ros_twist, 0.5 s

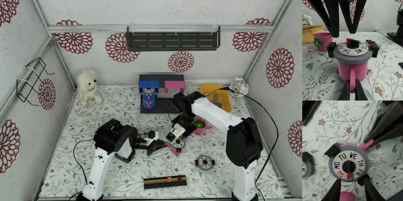R 307 -86 107, -13 13 -98, 72 70 0, 40. L 292 -14 37, -4 -100 -7, -100 4 1, 7. Camera -124 62 897, 64 -1 -77, -2 -100 0

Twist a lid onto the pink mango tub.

right_twist: {linear: {x: 0.001, y: 0.005, z: -0.016}, angular: {x: 0.01, y: 0.00, z: -0.02}}
right_gripper: {position: 0.040}
left_twist: {linear: {x: 0.000, y: 0.000, z: 0.000}, angular: {x: 0.00, y: 0.00, z: 0.00}}
left_gripper: {position: 0.000}
